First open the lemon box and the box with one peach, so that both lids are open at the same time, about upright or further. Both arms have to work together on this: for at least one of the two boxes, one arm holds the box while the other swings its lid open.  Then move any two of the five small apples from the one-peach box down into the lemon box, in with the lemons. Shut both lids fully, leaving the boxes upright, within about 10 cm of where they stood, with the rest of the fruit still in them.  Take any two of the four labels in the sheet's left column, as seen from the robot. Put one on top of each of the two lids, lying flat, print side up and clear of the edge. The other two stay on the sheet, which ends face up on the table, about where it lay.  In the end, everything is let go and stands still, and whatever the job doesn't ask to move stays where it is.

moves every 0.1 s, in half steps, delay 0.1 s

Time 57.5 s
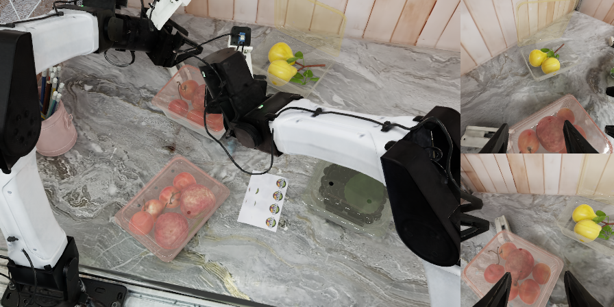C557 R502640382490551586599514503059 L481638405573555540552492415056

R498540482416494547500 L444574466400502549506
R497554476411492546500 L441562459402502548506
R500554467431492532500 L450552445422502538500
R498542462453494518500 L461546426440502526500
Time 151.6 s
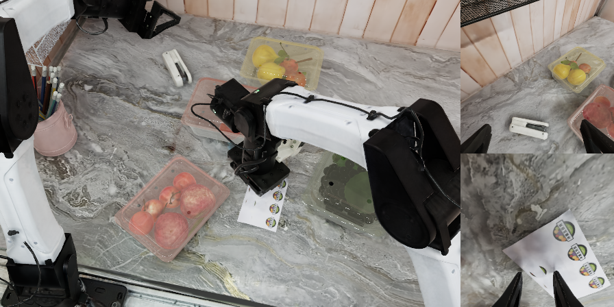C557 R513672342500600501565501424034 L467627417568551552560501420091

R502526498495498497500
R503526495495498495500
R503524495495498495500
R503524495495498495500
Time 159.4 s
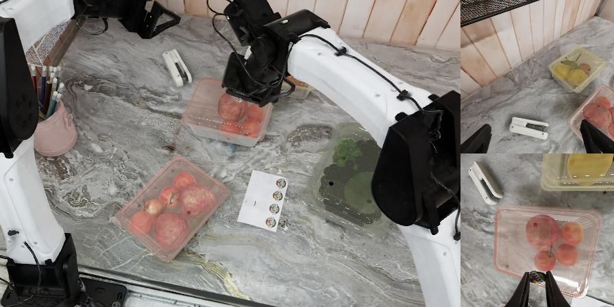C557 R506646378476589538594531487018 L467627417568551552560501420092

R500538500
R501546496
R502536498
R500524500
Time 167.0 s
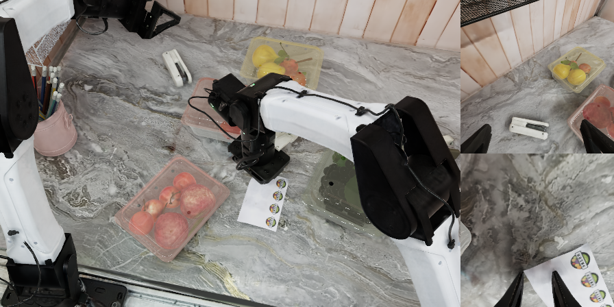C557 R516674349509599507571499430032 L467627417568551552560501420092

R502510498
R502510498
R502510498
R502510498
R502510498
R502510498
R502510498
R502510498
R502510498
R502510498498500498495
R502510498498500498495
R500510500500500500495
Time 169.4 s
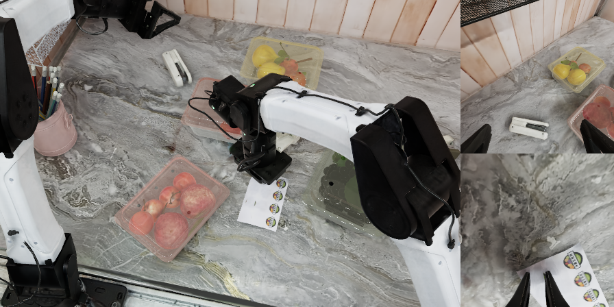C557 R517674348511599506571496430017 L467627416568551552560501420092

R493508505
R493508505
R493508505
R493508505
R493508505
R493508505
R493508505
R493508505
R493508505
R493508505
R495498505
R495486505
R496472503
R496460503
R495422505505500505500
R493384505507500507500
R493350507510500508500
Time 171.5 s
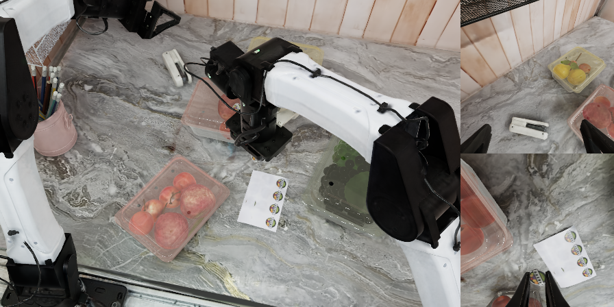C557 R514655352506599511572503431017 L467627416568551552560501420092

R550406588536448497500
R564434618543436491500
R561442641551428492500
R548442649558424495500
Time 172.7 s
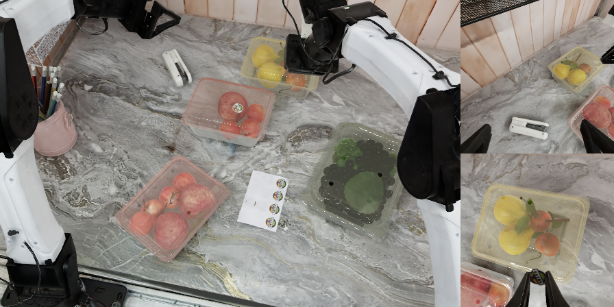C557 R536651403488584553599513502017 L467627416568551552560501420092

R494462534511488504500
R496456509507492505500
R491452508509492506500
R490456510509494506500
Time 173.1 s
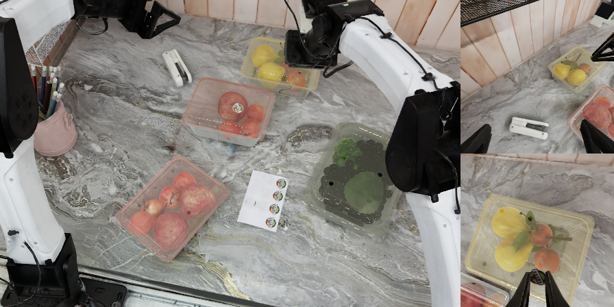C557 R537652408487583554599512506017 L467627416568551552560501420092

R492460510509494506500
R494460509509496504500
R496466509507496505500
R499472506507498503500
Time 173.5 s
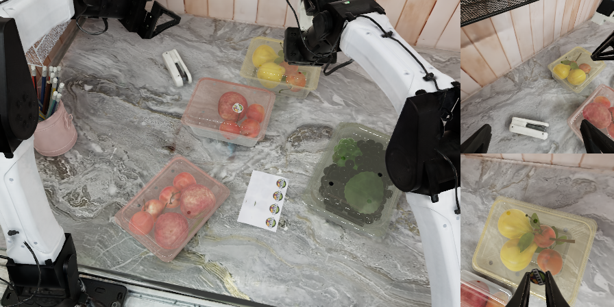C557 R536650408484582555599514508017 L467627416568551552560501420092

R501480504
R502490500
R502490500
R500490500
R502490500
R500492500
R500492500
R502492500
R500492500
R500492500
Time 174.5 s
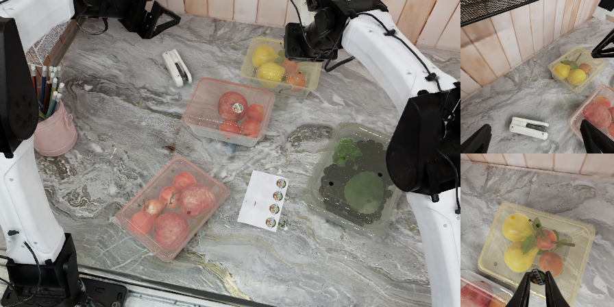C557 R536648409483581556599514509017 L467627416568551552560501420092

R500496500
R502500500
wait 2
R500514500
R500526502
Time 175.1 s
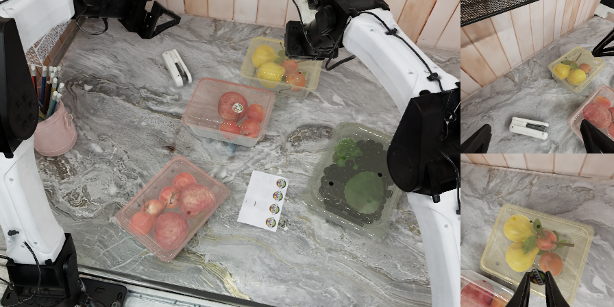C557 R536647409483581557598515509017 L467627416568551552560501420092

R501536504
R502538508
R500528508
R500520510
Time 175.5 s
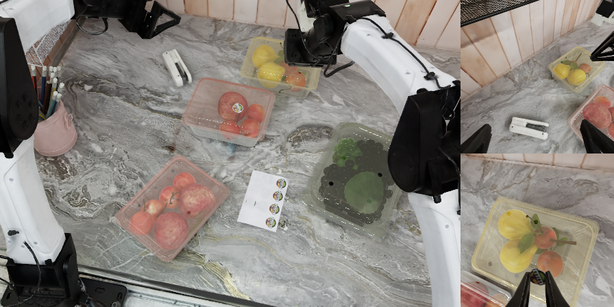C557 R536652409483582555599514509017 L467627416568551552560501420092

R500516508
R499516506
R501516504
R501510504
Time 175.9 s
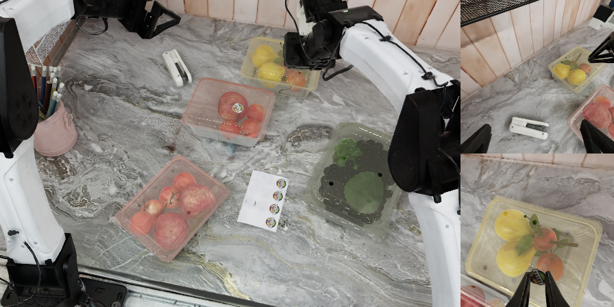C557 R536654409483581556599514509017 L467627416568551552560501420092

R499504506
R501504504
R500506502
R500506500
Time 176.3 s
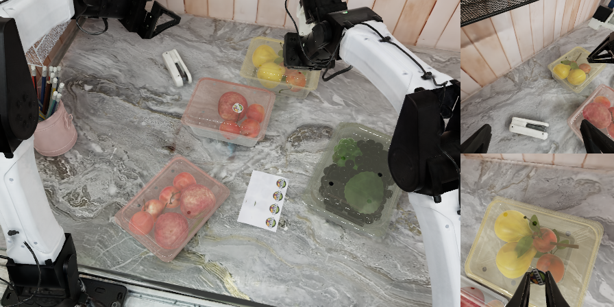C557 R536654410483580557598515509017 L467627416568551552560501420092

R500506500
R500504500
R500504500
R500504500
R500504500
R500504500
R500504500
R500504500498500500515
R500504500498500500515
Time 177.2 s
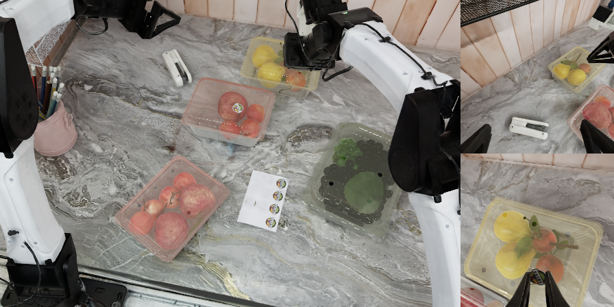C557 R536654410483580557598515509020 L467627416568551552560501420092

R500504500498500500508
hold
R500504500
R500506498
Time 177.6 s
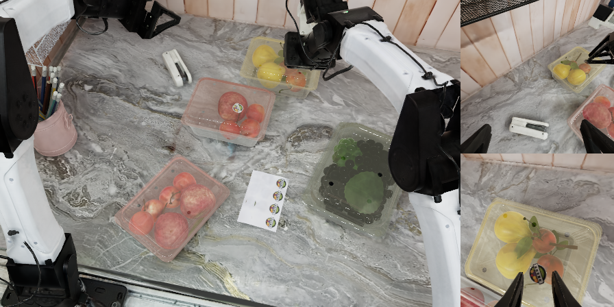C557 R536653410483580557598515509032 L467627416568551552560501420092

R500494498
R499480496
R510456478500500500507
R520444457498500500507
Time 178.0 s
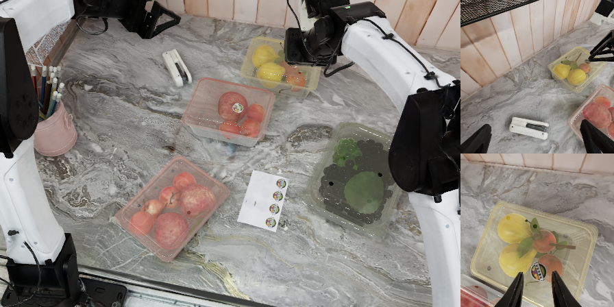C557 R536651410483580558598515509033 L467627416568551552560501420092

R547440427500498498521
R563412418510496498518
R577398415518492500528
R579396425527490501519
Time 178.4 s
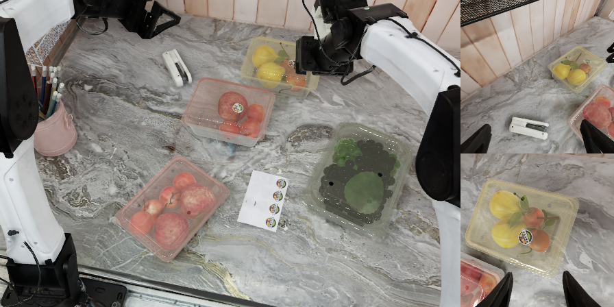C557 R544647398484584553599513509060 L467627416568551552560501420092

R575410428527488501528
R573426424524486499519
R541448451518488500510
R514466477515490501500
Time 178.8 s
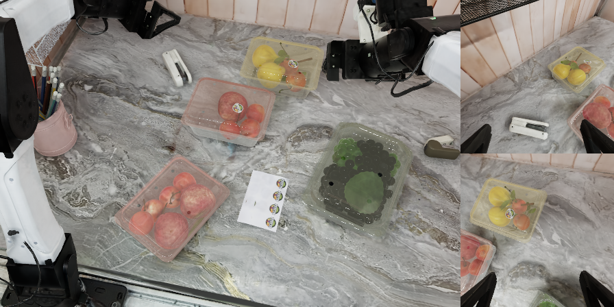C557 R558635384483579559599512512092 L467627416568551552560501420092

R492480500513492502500
R487494498506494501500
R489496496504494501500
R489494496504496501500
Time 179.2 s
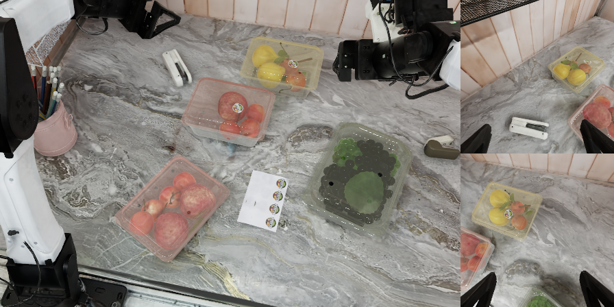C557 R561632384482576562598511514092 L467627416568551552560501420092

R491494496
R493492495
R493488497
R498488498
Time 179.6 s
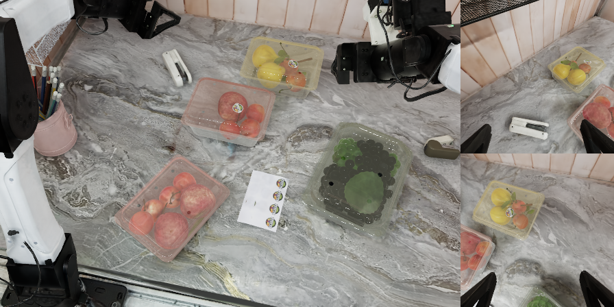C557 R560633383481576562598511516092 L467627416568551552560501420092

R500494500
hold
R502506500
R502506500
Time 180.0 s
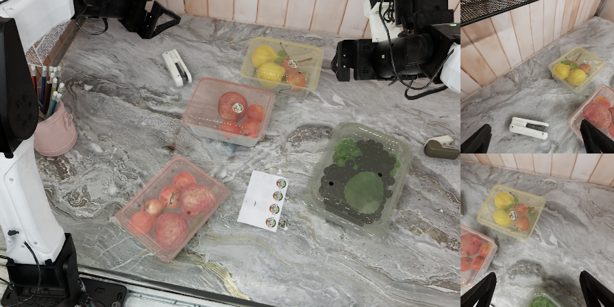C557 R560631383481575564598511516092 L467627416568551552560501420092

R502504500
R502506500
R502504500
R502504500
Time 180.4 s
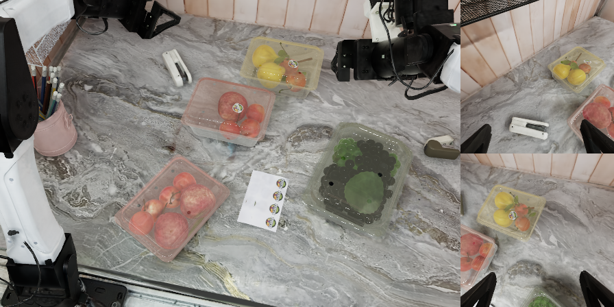C557 R560631383481575564598511516092 L467627416568551552560501420092

R500504500
R500504500
R500504500
R502504500
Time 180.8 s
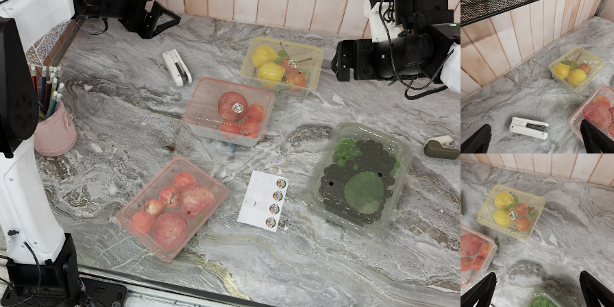C557 R560631383481575564598511516092 L467627416568551552560501420092

R502504500
R500504500
R500504500
hold
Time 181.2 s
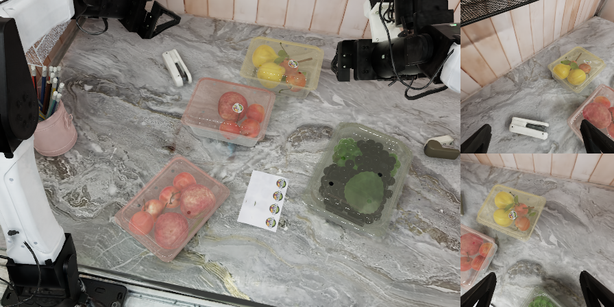C557 R560631383481575564598511516092 L467627416568551552560501420092

done
